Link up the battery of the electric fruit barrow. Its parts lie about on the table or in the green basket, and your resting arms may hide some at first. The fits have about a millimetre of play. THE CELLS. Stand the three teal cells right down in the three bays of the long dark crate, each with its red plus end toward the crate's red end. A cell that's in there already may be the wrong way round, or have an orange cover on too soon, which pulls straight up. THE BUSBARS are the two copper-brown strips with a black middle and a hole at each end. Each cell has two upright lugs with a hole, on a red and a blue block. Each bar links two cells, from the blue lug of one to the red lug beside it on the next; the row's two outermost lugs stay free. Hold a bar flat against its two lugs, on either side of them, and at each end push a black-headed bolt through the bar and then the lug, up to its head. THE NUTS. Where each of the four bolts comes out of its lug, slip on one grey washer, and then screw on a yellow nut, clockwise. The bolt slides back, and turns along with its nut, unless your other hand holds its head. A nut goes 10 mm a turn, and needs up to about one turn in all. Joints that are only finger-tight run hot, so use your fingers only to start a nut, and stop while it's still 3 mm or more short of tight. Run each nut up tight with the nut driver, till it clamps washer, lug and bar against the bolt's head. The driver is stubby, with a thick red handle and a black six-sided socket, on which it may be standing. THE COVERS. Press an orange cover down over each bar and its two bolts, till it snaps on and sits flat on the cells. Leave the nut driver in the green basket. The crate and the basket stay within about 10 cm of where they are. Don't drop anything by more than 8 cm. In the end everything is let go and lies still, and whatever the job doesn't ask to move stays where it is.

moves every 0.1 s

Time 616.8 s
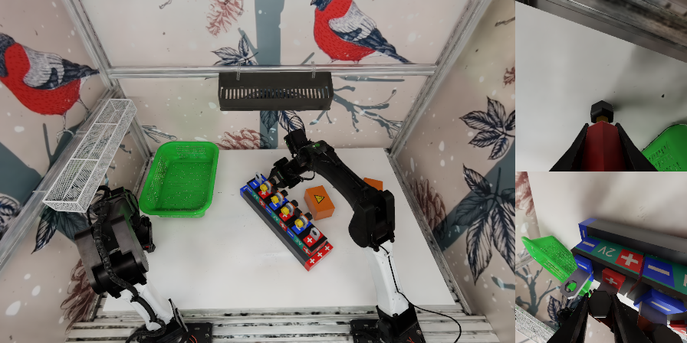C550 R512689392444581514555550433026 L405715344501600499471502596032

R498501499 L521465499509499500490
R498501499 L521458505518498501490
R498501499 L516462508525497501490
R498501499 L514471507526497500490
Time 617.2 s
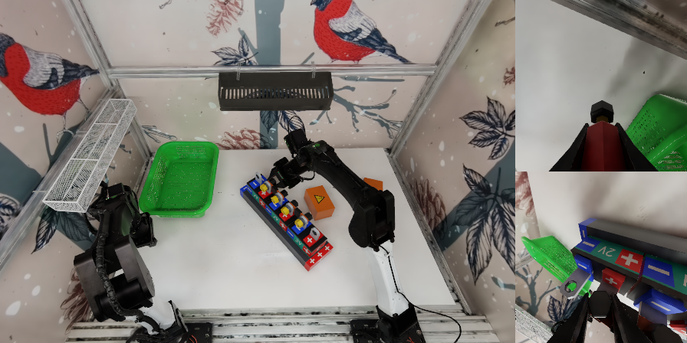C550 R512689392444581514555550433026 L411703344499599515470486594032

R498501499 L512476511527499499490
R498501499 L511476516529500500490
R498501499 L509473520531501501490
R498501499 L509470521532502502490
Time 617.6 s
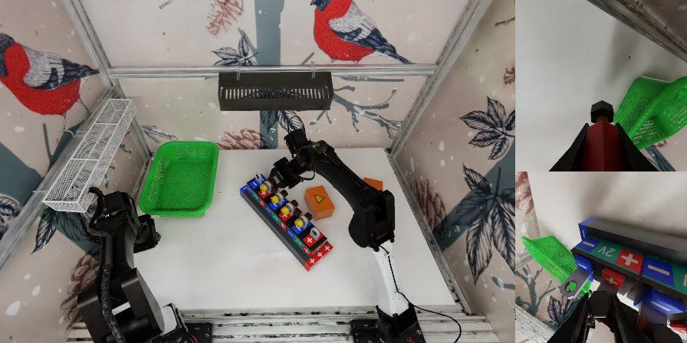C550 R512689392444581514555549433026 L415697344500593537470464589032

R498501499 L509468522532503502490
R498501499 L508467522533504503490
R498501499 L508466522533505503490
R498501499 L509464522533506504490
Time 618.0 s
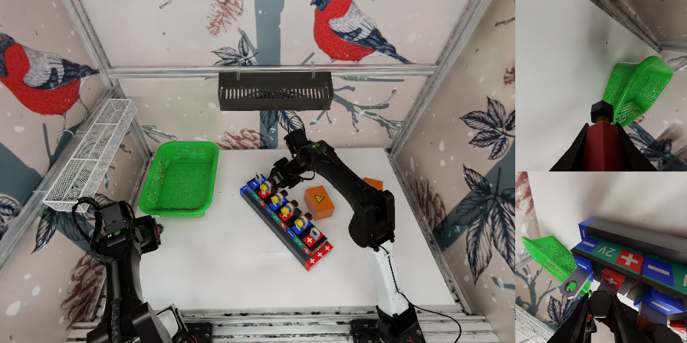C550 R512689392444581514555549433026 L418691346500582558473444579032

R498501499 L509462523534507505490
R498501499 L510460523534508506490
R498501499 L512459523534510506490
R498501499 L514457524534511507490
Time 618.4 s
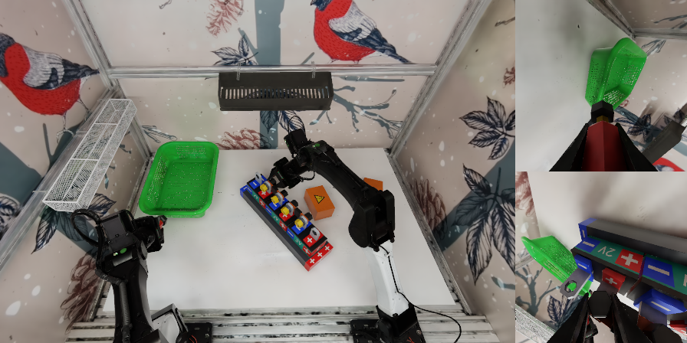C550 R512689392444581514555549433026 L422684350503562578480424561032

R498501499 L516456524534512508490
R498501499 L517455523534513510490
R498501499 L520454523535514511490
R498501499 L524453523535515511490
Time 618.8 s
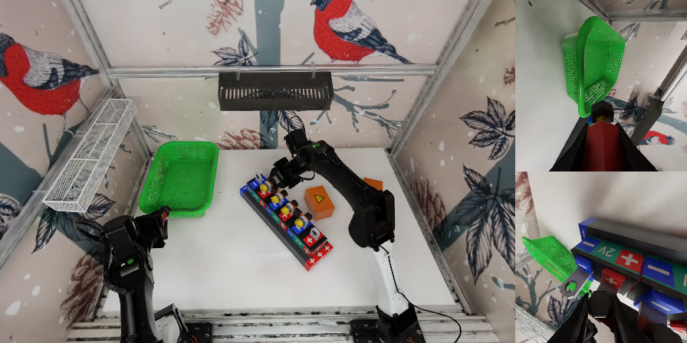C550 R512689392444581514555549433026 L427679354508543590490411544032

R498501499 L528453523535516512490
R498501499 L531452523535516512490
R498501499 L536456525534516512490
R498501499 L541461525533515511490
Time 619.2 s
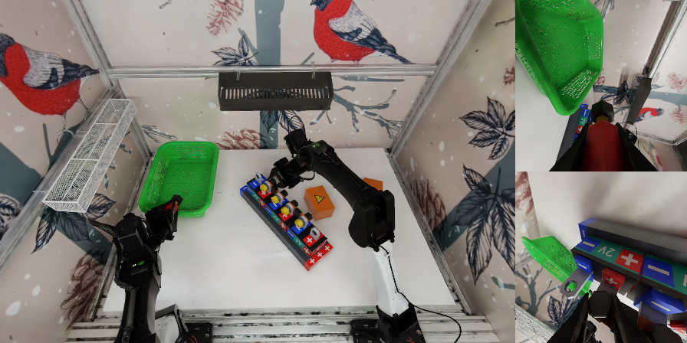C550 R512689392444581514555549433026 L436674361521524595502403524032

R498501499 L535464520529512509490
R498501499 L532467519526508507490
R498501499 L531470519523504506490
R498501499 L536477520521504505490
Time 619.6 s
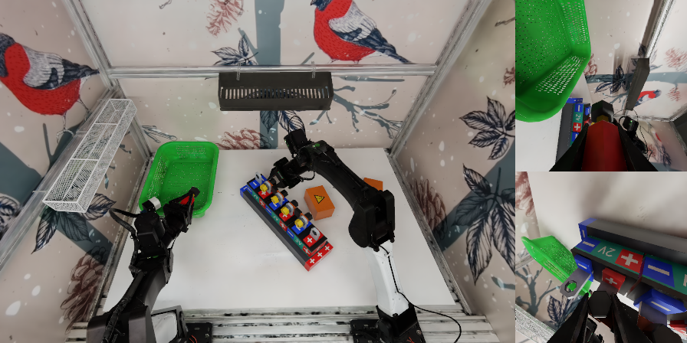C550 R512689392444581514555549433026 L449674368532514594508401512032

R498501499 L526479514518502504490
R498501499 L522481513517500503490
R498501499 L525482513516501502490
R498501499 L533488515515502501490
